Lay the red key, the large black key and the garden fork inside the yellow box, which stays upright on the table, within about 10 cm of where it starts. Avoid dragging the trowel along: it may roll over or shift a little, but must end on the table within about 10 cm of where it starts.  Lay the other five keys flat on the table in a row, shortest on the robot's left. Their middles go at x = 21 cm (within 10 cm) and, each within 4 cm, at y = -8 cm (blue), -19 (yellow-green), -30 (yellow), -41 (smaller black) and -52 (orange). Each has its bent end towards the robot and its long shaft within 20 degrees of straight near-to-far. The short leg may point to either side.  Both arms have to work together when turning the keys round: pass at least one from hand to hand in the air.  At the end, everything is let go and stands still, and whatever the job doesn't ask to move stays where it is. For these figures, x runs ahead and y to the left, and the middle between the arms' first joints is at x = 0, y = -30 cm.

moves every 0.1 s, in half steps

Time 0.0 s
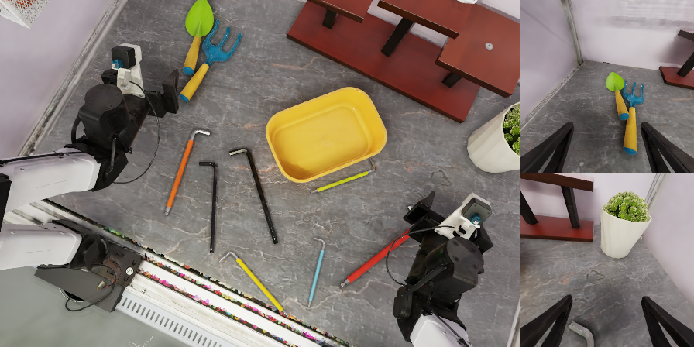C578 R598670268556541572581487443092 L447664341522533592597497477092

R489504492496500511460 L506504499491502504462
R478506482490500520460 L511506499482506509462
R450510460475506545472 L525506501459514520481
R428516442463512566492 L540498505443520529500
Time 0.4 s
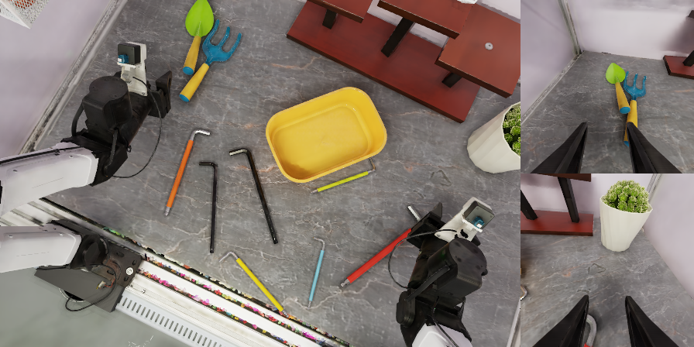C578 R595669265553550569582493443047 L448665342522545587597500475055

R406528425449522582500 L551504500424526536500
R392550405434530589500 L550532480407530542500
R385570385419540585500 L541566460392530547500
R384568369411548578500 L532586442385530551500
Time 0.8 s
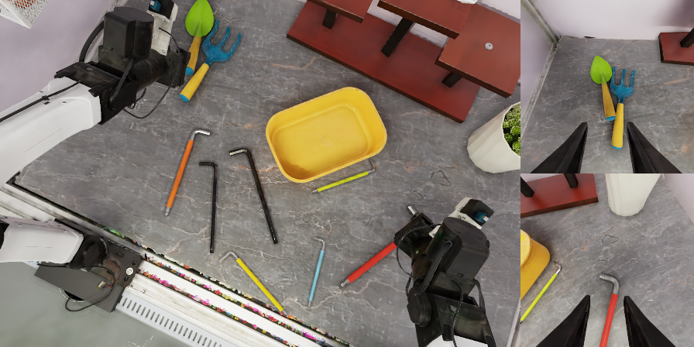C578 R581670258533580549575509434045 L460662348522575563592504462055

R408560382421546558500 L519588433396526543500
R435550396435542540500 L508578429411522536500
R464532420456530523500 L493560435439514525500
R479514448473520513500 L490542447461510516500
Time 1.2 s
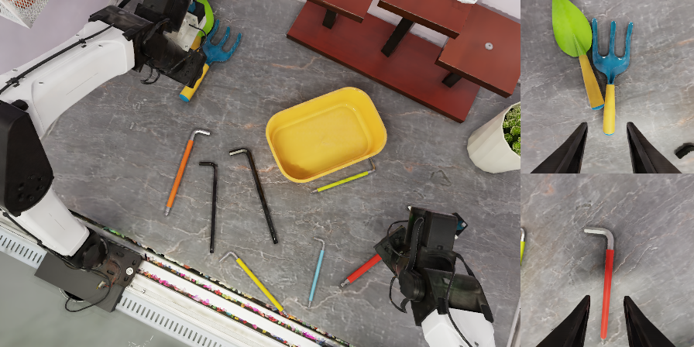C578 R571677247521596519562502421045 L463673343513595528588502452055

R491498473487512506500 L490520460477506509500
R496494487493506503500 L497506479488504503500
R496494491495504503500 L500502487492502502500
R497494493 L500500491494502501500
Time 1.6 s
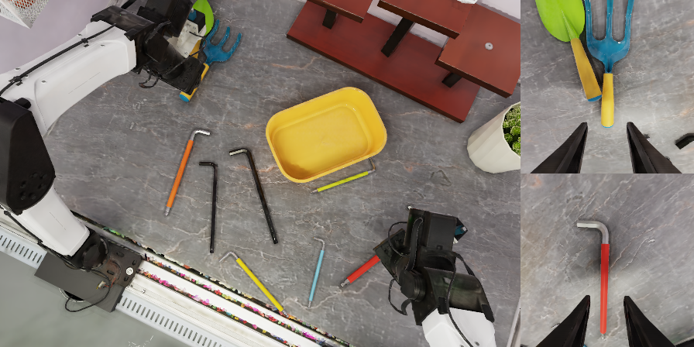C578 R570677245520597517559502419045 L462674340512597523587501451055

R497494495 L501500493
R497498495 L502500495
R498500496
hold
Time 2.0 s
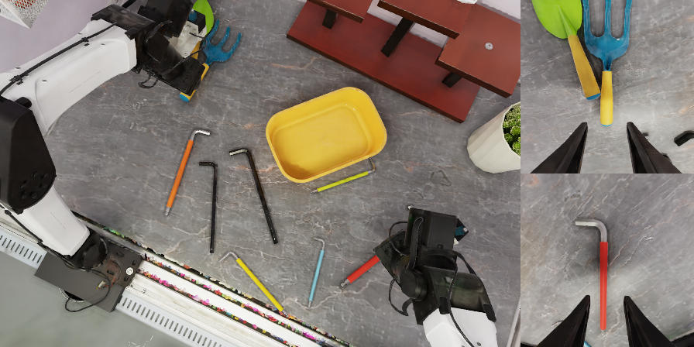C578 R570676245519597515558501419045 L462674339511597521587500450055

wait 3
L500506500
L499512498
L497512499
L497518499
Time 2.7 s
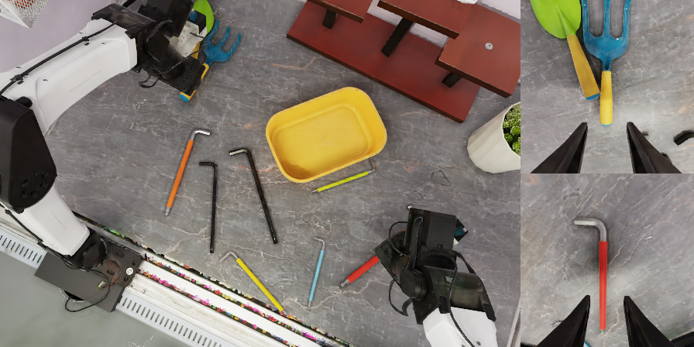C578 R570676244519597515558501419045 L462674339512597520587500450055

L497524499
L496530497
L496532497
L496532497
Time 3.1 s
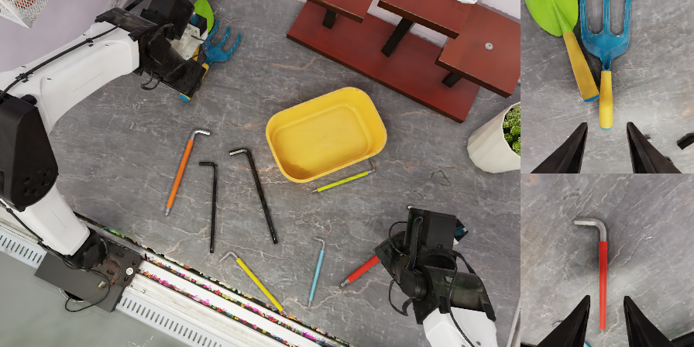C578 R570676244519597515558501419045 L462677339511597520587500450055

L497530499
L497530499
L497530499
L497530499
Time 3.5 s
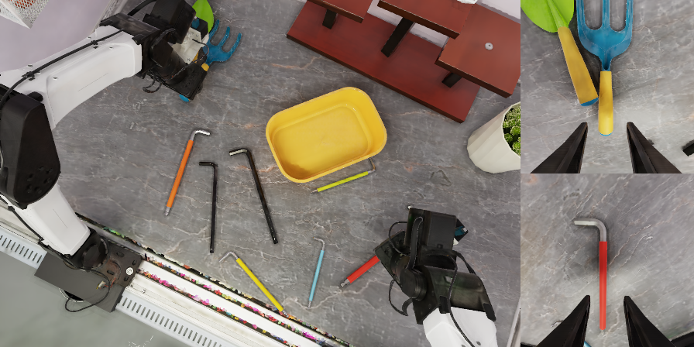C578 R570676244519597515558501419045 L462680339511597520587500450055

L496530497
L496530497
L496530497
L497530499
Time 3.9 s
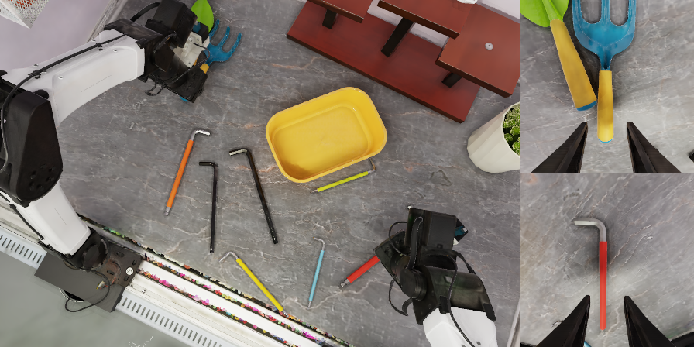C578 R570676244519597515558501419045 L462683339511597520587500450055

L497530499
L496530497
L496530497
L496530497
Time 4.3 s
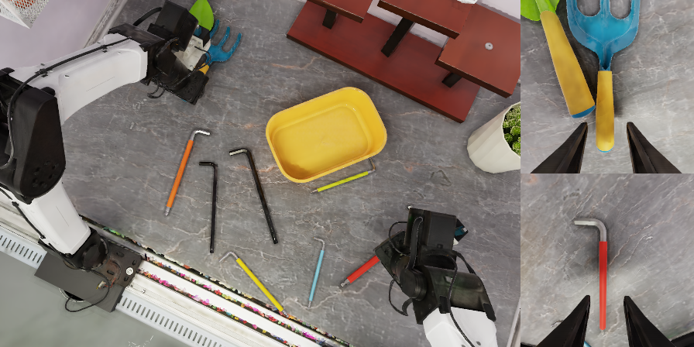C578 R570676244519597515558501419045 L462686339512597520587500450055

L496530497
L496530497
L496528497
L496528497
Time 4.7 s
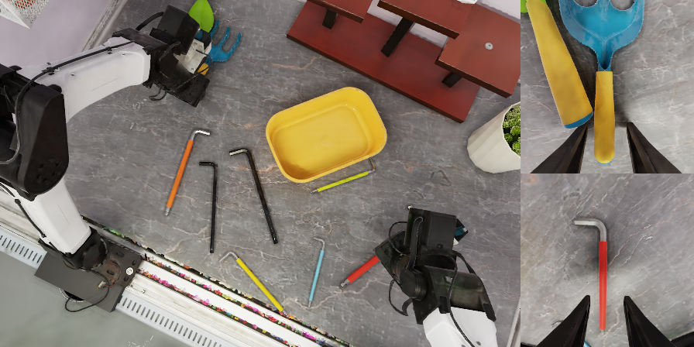C578 R570676244519597515558501419045 L462689339512597520587500450055

L496530497
L496532495
L500500500
hold
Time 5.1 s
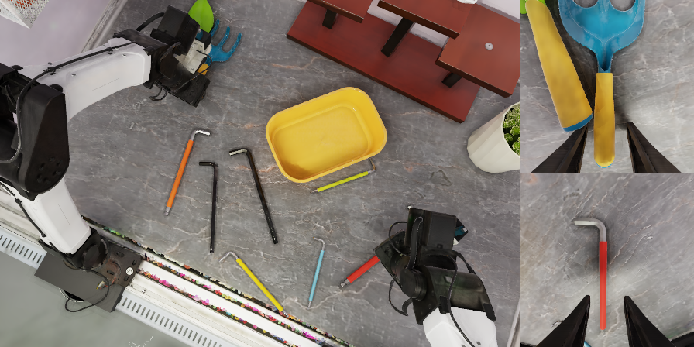C578 R570676244519597515558501419045 L462689340512597520587500450055

hold
hold
L500500500500500500460
L500500500500500500460
L499502498500500500464
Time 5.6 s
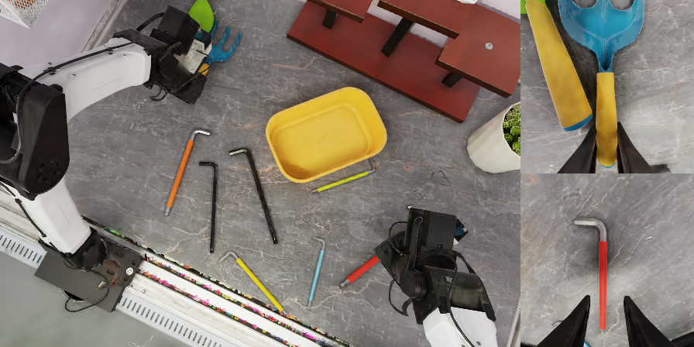C578 R570676244519597515558501419045 L462689340512597520587500450024

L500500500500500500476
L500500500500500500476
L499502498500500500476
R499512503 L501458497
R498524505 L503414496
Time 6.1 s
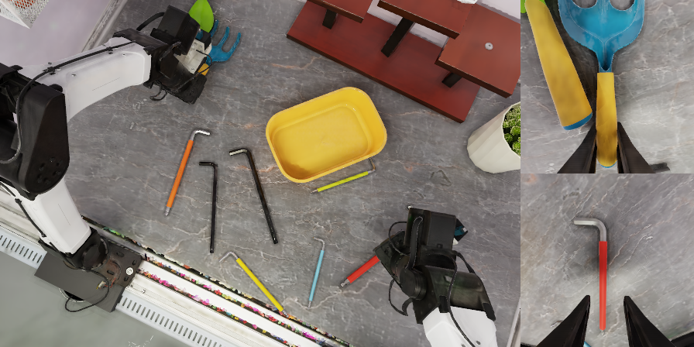C578 R570677245519597514558500419045 L462688339511598519586500450024

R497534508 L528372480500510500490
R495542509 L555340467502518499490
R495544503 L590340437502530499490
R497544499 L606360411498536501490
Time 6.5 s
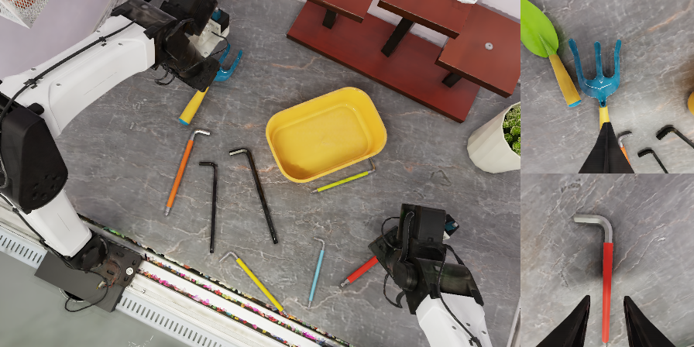C578 R569682246519597514559500419045 L475667336515597520580500440000

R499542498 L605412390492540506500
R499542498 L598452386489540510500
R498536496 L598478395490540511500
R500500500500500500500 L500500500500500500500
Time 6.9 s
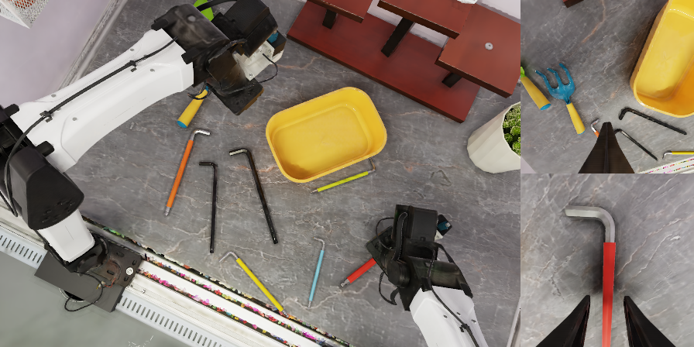C578 R569687247519597514559500419045 L495657319518597514563500422000

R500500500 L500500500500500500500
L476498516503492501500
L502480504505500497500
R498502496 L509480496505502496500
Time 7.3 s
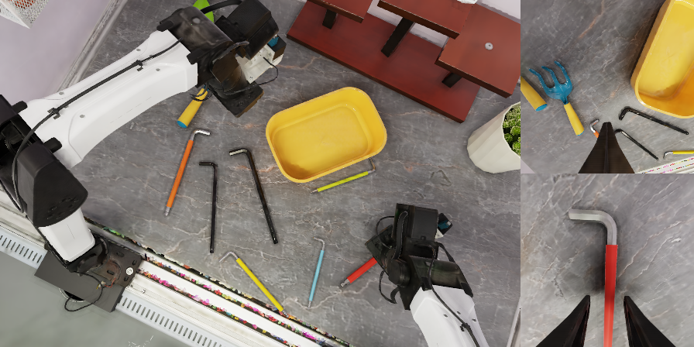C578 R570686247519597515559500419045 L493660320516598513564500423000

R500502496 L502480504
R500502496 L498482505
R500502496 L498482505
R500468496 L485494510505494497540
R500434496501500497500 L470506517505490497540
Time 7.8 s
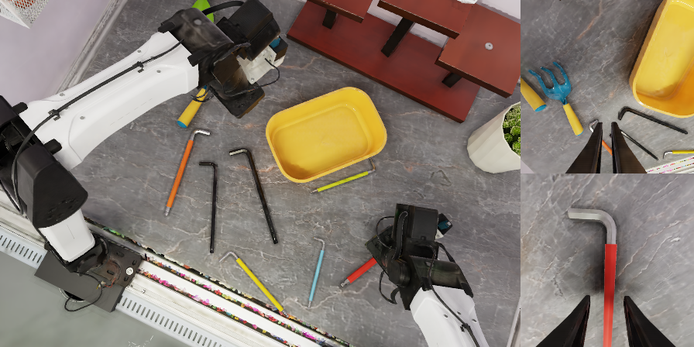C578 R570685247519597514559500419045 L493659320516598513564500423027

R500430496510502484500 L426532531507476497536
R500442496519502471500 L389556546507464497513
R502478486518506467500 L374566556507456497507
R510502480516510468500 L383562565513456494500
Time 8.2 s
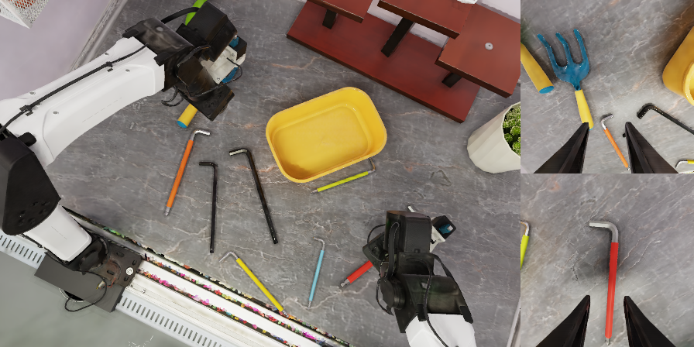C578 R567677247526594522562501421045 L478667323513598514574500433051

R519506489513512476500 L426542553514468493500
R519496502512510483500 L456528539513480494500
R519488511513508489500 L486508527513490494500
R513490509509506491500 L497502517509494496500
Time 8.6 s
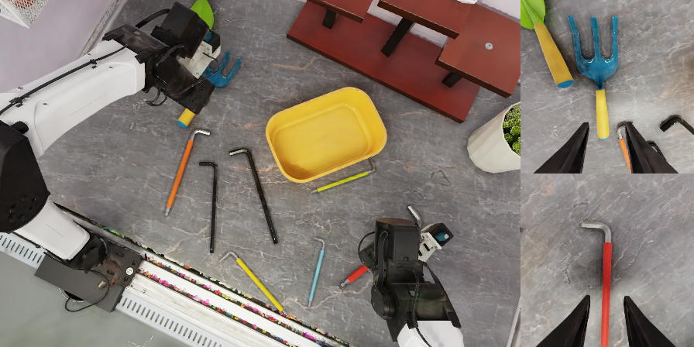C578 R568679245534591524560499420045 L467674329513597519583500444051

R512492506506504495500 L497500508507496497500
R510494502505504496500 L495500504
R507496501505504496500 L494500501
R506498499 L493500499
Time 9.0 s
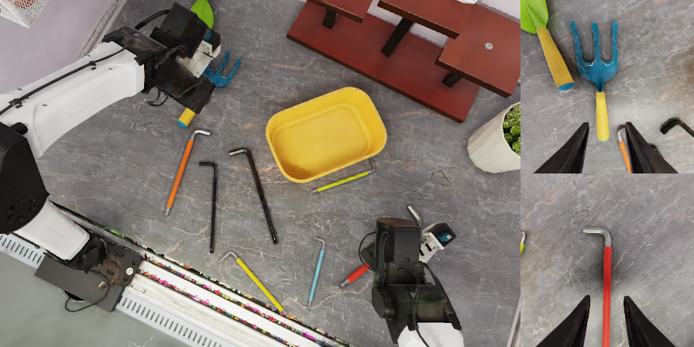C578 R569678246537589526558500419045 L468674330514597521583500444051

R504500498 L494500501
L495500503
L496502502
L496502502
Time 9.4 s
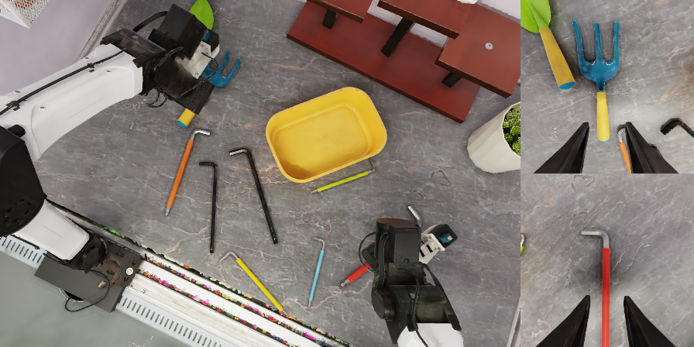C578 R569678246538589526558500418045 L467674330514597522583501445051

hold
hold
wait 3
L496512502498500501500
L494524505496498502500
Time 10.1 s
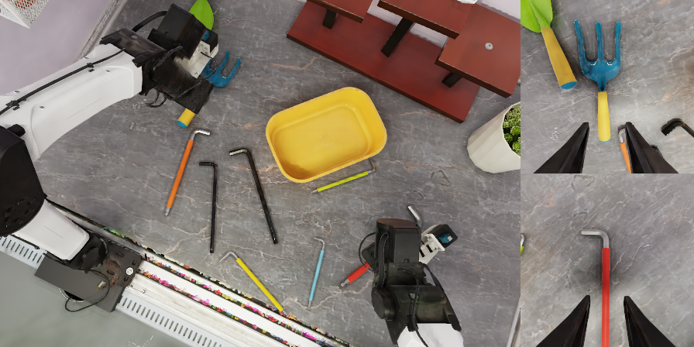C578 R569678246538589526558500418045 L467674330514596523584501445051

L490536507496496502500
L489546505495496503500
L494556501493498503500
L497562499493498503500
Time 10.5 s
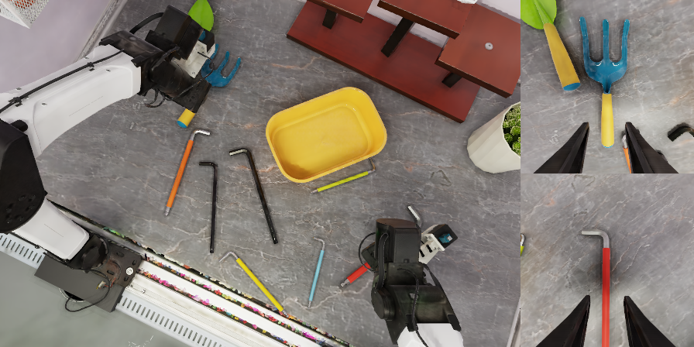C578 R569678246538589526558500418045 L465676332514596523585501447051

L499562498493500503500
L499562498495500503500
L500560500
L502560499
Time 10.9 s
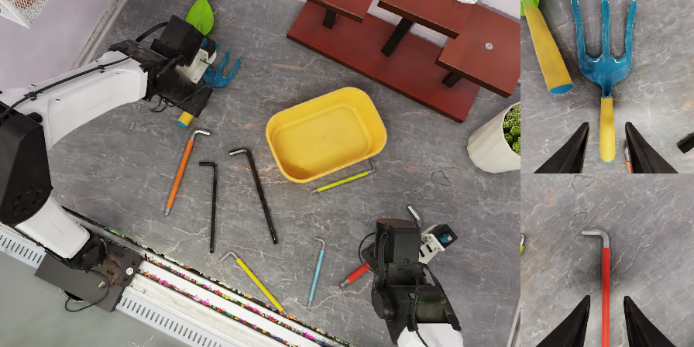C578 R569678246538589526558500418045 L465683331513597522585501447051

L502552499
L501542497
L499532498
L498528496
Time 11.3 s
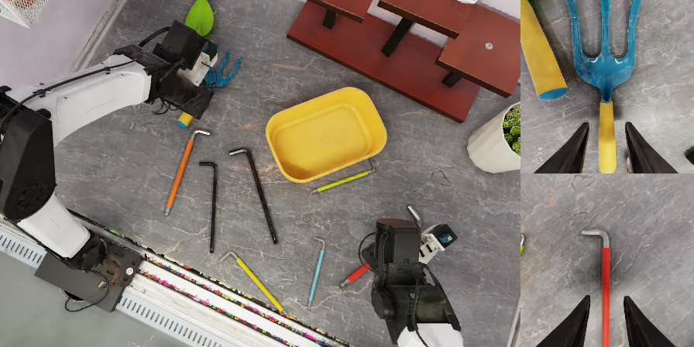C578 R569678246538589526558500418045 L466685332514596523585501447051

L497528495495500503500
L497528493493500503500
L497528493493500503500
L497524493493500503500
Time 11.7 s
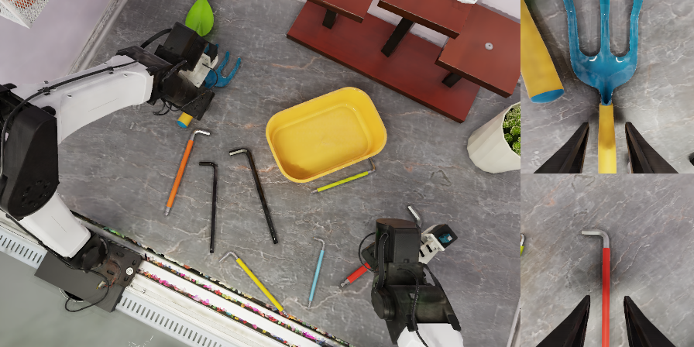C578 R569678246538589526558500418045 L465688332513597522585501447051

L497514495
L499506498
hold
hold
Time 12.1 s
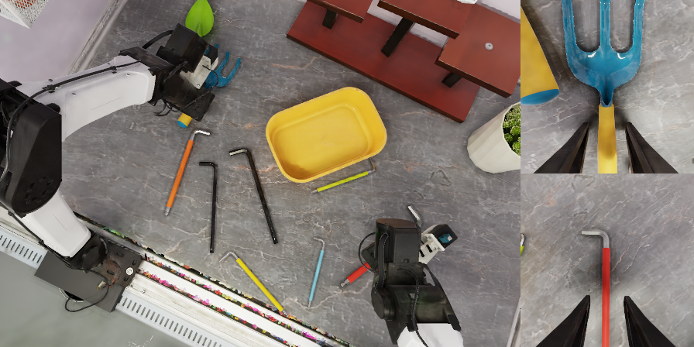C578 R569678246537589526558500418045 L465689331512597521585501447051

L501500497500500500460
L502500499500500500460
L502500499500500500468
L502500499500500500479
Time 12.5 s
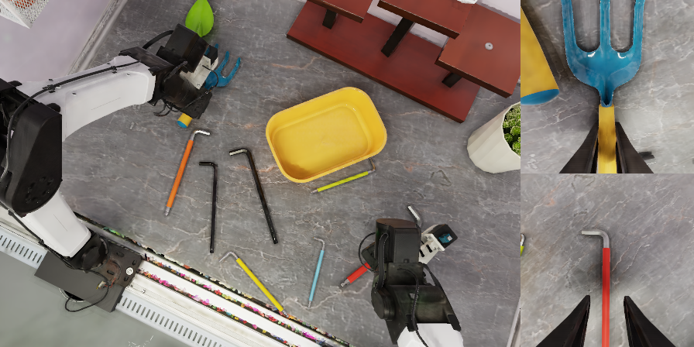C578 R569678246537589526558500418045 L465689331512597521585501447022

L502500499500500500479
L502500499500500500479
R500512500 L504456498
R501524502 L505412497500502500490
R500534504 L533370486500516500490
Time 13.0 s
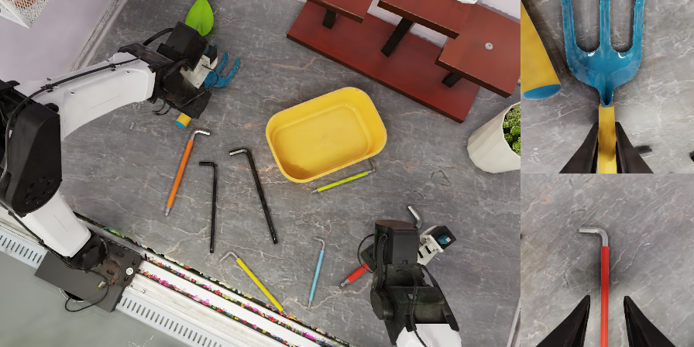C578 R569680245538589526558499418045 L465686331510598518585501448022

R500540509498498501500 L564334480503528496490
R501540511 L604334459505546496490
R501536511 L625352433502560499490
R501534511 L633400416496568502490
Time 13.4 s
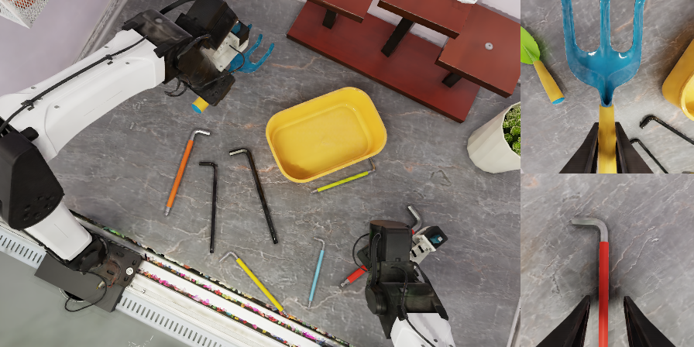C578 R569685245538589524558498418045 L483662328518596520572501431022

R501532511 L629440414494570505490
R501524511 L627482419492570506490
R501514511 L627502422493570508490
R500506509 L630502424495570504490
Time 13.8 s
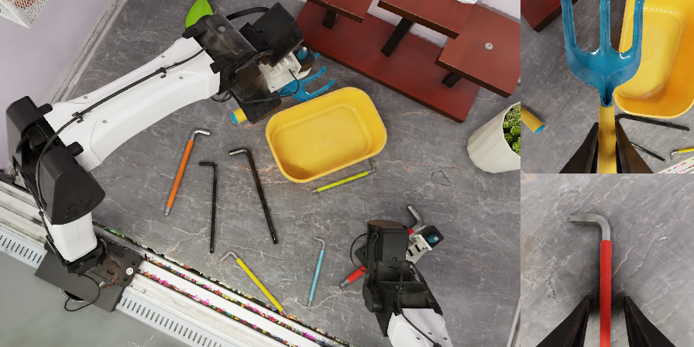C578 R569688246538589526558499418045 L506660316521597511543501410022

R500508504 L634494429498570501490
R501508502 L611508440499560498490
R500508500 L587528450499552498490
R500506500 L543534464498534501490
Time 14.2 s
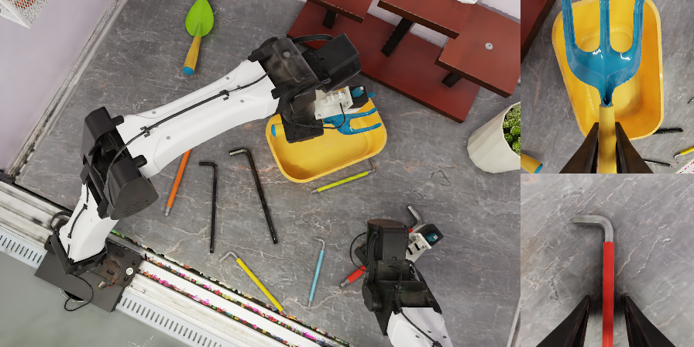C578 R569688246537589527558500419045 L524663307523597505517500402022

R499506498 L521526483497522499490
R498506496 L512502497500512496490
R498506496 L511492499501508493490
R498506496 L509492500499506494490
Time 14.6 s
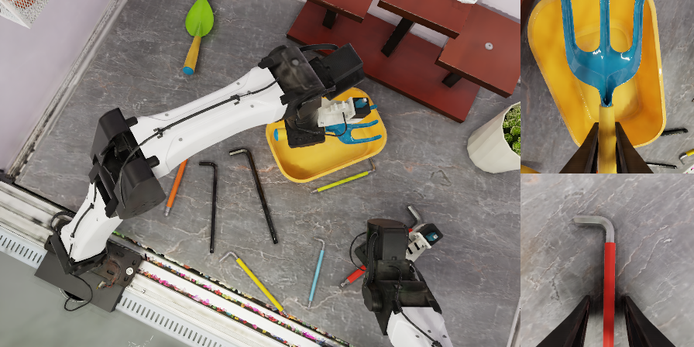C578 R569688247537589527558500419045 L526667305522598502510500401022

R500506496 L508492498500504496490
R500506496 L506490499500504496490
R498506496 L506490499500504496490
R497506495 L506490499500504496490
R499506494 L506490499
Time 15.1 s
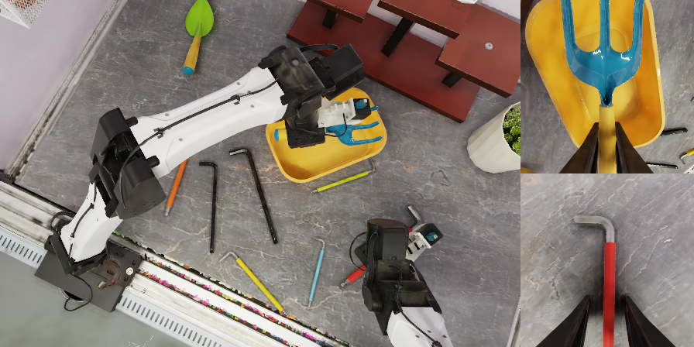C578 R569688247537589527559500419045 L526667305522597501509499400022

R499506494 L505492502
R499506494 L504492503
R497506495 L504492503
R499506494 L503492501
R500506496 L502492504
R500506496 L501492502
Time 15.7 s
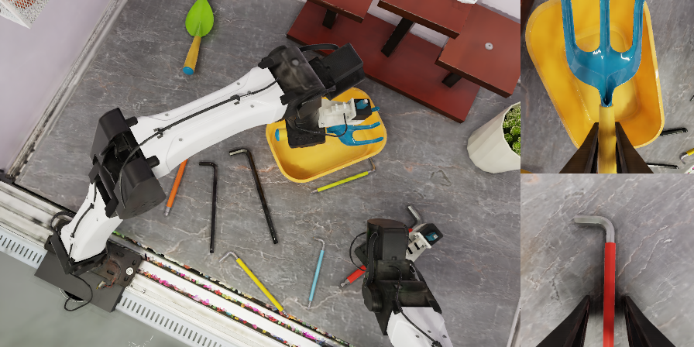C578 R569688247537589527559500419045 L526667305523597501508499400022

R497506495 L501494502
R497506495 L501496502
R497506495 L501496502
R499506494 L500496500
R500506496
R499506494
R497506495
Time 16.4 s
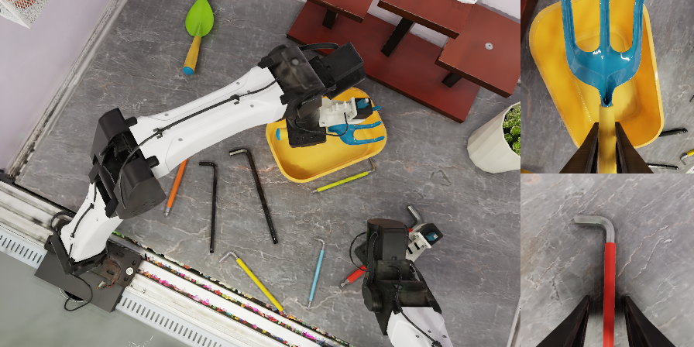C578 R569688247537589527559500419045 L527666305524597501508499400022

R499506494498500501460
R499506494498500501460
R500504491496502500476
R500504491496502500487
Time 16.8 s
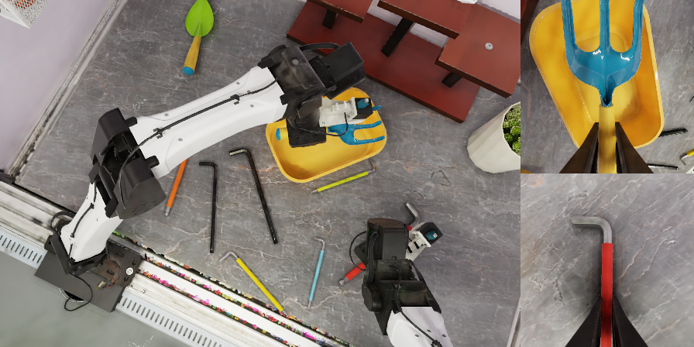C578 R569688248537588529559502419013 L527666305524597501508499400022

R500504491496502500487
R500504491496502500487
R500504491 L500500500
R502504490 L502502499
R502504490 L504514500
R500504491 L507524501
R500504491 L506552499
R500504491 L504578498
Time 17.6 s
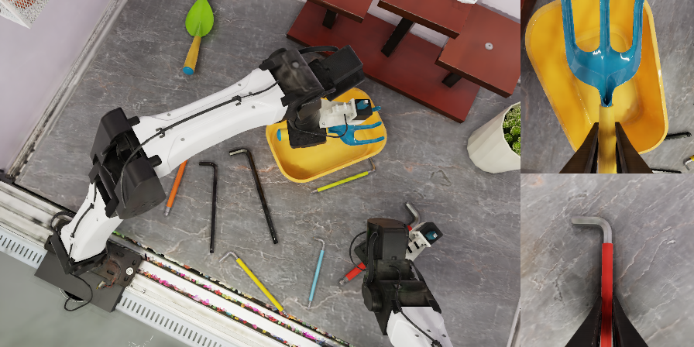C578 R569688248537588529559502419014 L527670305524597501508499400022

R500504491 L504590498
R500504491 L508582503
R502504490 L514564506504498494490
R502504490 L514556506
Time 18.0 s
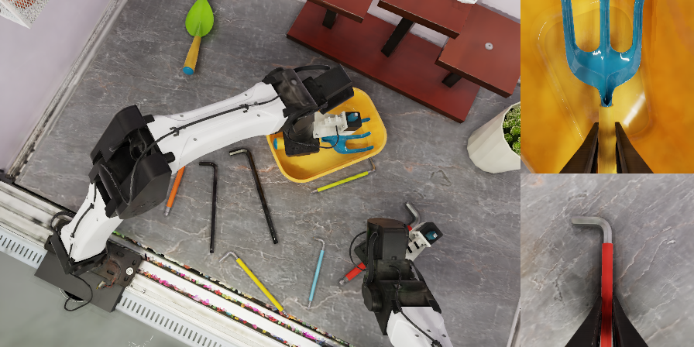C578 R569688248537588529559502419014 L526681304523597501508499400022

R500504491 L512548506
R500504491 L510540506
R500504491 L506534504
R500504491 L503532501
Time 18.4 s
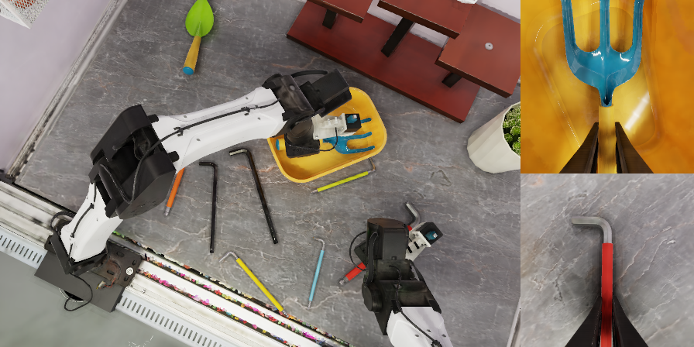C578 R569688248537588529559502419014 L528684305526597502508500400022

R499460494 L499528498498498505514
R500416496 L497528499498498505514
R487374524 L495484498496498506519
R476344560504500500490 L492440497496496506508
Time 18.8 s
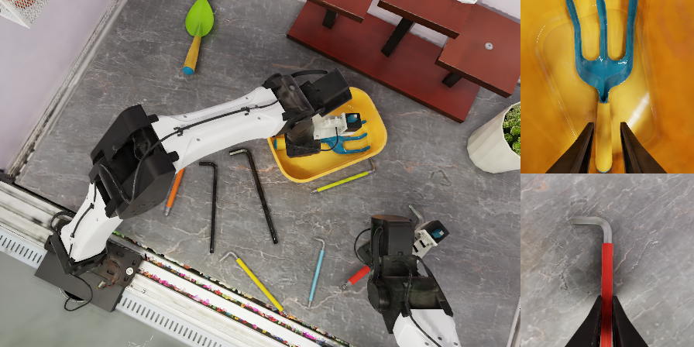C578 R568679248536590524560498420014 L528682305526596502508500400040

R457348605508500498490 L462400490492474511500
R446368619 L429378481485454514500
R441414622498502496490 L373384466478422524500
R443438623497504495490 L343386464475396527500
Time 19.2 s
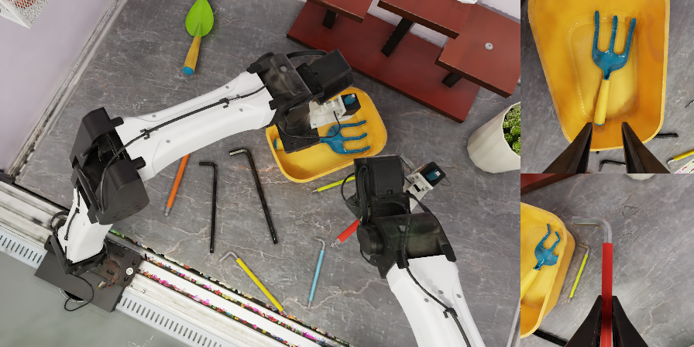C578 R557662271533591527563500423014 L520665303523597502531495405042

R446458623501504493490 L322428461474378530500
R449464629505504493490 L311476458473370535500
R450470631507504492490 L322534457475374536500
R451472630510504493490 L340564463482380535500
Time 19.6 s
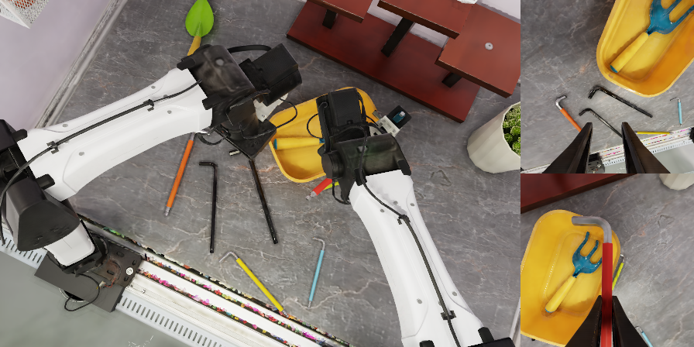C578 R546662294532591526565500424014 L493660297508600499580493440042

R465490599510506493490 L386578475491410527500
R479510568507506492490 L431576491499436516500
R495502527505506491490 L473548504503462507500
R505484515507506492490 L491522509505478502500
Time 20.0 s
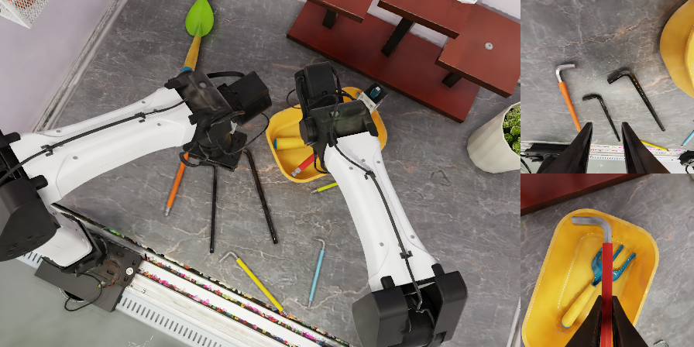C578 R541668303532591525565498424014 L481670293499600496594500466042

R509464514512506492490 L496502511507488501500
R508456516514506493490 L492500506504494505500
R507456514514506493490 L486502502503496505500
R508456516514506493490 L485502501502498508500
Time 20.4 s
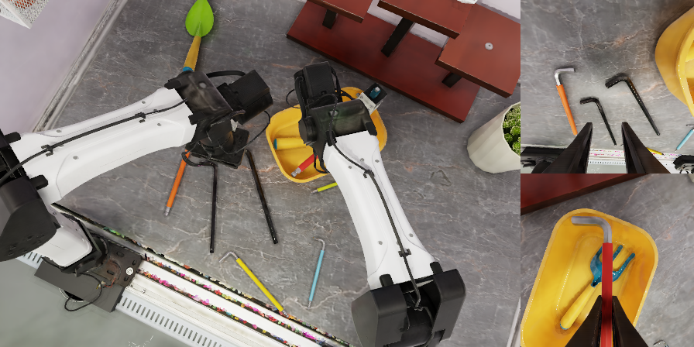C578 R542668304533591525565497424014 L483671295501600498596498471042

R506462513513504496490 L484500499501498506500
R504472509510504497490 L487500500
R502480504506502499490 L490500498
R501482502 L492500497
